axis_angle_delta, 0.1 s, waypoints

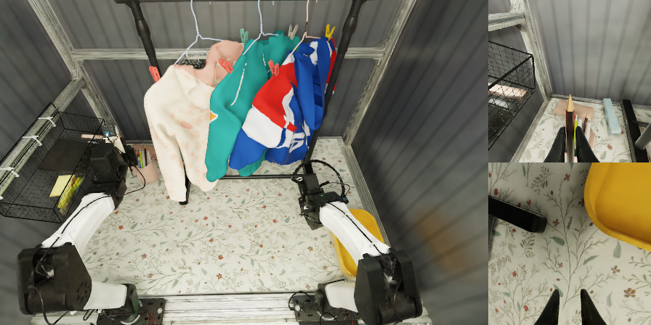R 277 -302 98, 35 -23 -91, -90 -34 -27, 22. L 460 365 288, 94 26 -21, 25 -97 -7, 8. Camera -125 -58 889, 64 0 -77, -2 -100 -1

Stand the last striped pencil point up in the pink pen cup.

right position: 0.0 0.0 0.0; rotation: 0.02 0.97 -0.23 0.3; gripper: 2.2
left position: 4.8 0.5 0.4; rotation: -0.08 -0.26 -0.96 0.4; gripper: 0.0
